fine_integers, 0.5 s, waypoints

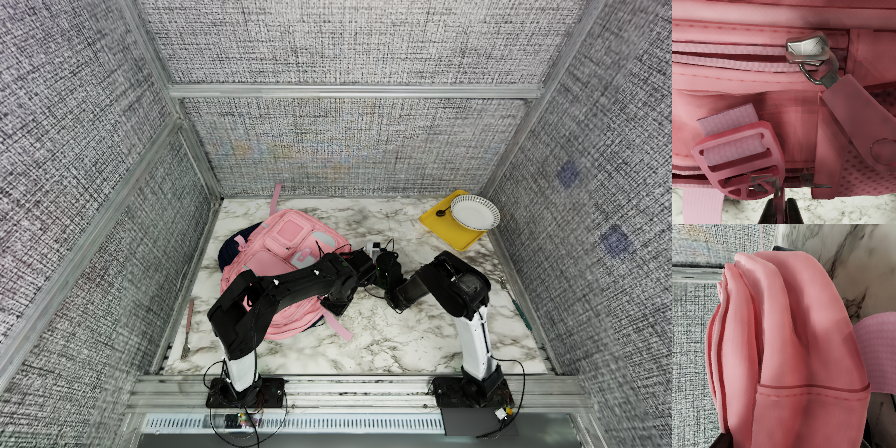R 385 36 66, 58 78 -22, -8 -21 -97, 54. L 225 53 70, 11 0 -99, 82 -57 9, 5. Camera -127 65 886, 64 0 -77, 0 -100 0
38549,3556,6582,-17418,5163,-4985,5449,22547,5309,6994,27317,14294,1488,452

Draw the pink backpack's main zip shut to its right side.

38456,3465,6165,-17609,5200,-5046,1508,24806,3263,8193,26360,13709,2234,0
